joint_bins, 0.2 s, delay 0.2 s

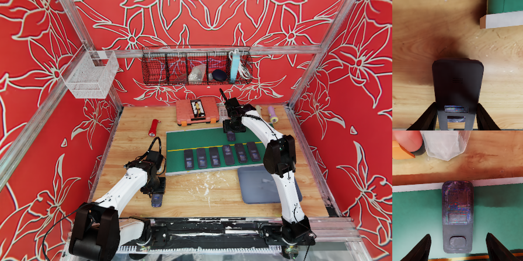R joints 23 138 127 -63 8 20, 504 -122 77, 32 0 -95, 2 -100 1, 69. L joints -13 72 40 -57 0 -11, 179 262 43, 1 -1 -100, -1 -100 1, 47. Camera -99 63 864, 61 2 -79, 0 -100 -2

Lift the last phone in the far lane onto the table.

128 128 128 128 128 128 190 128 128 128 128 128 128 7
